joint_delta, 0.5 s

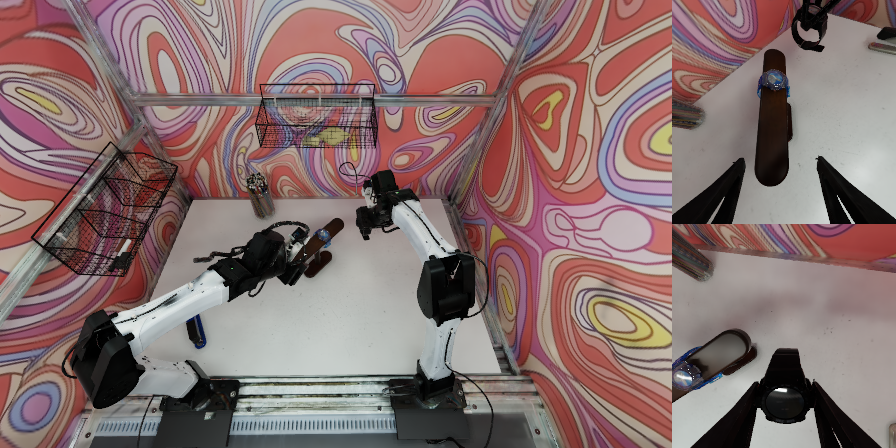R joints 14 112 103 -52 -9 4, 465 -162 184, 43 27 -86, 25 -95 -17, 53. L joints -40 81 59 -21 -5 10, 322 54 191, 62 -41 -67, -67 -72 -17, 73. Camera -125 -61 899, 63 0 -78, -1 -100 0

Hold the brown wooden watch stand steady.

R518568608390574448459 L523499423655509569501
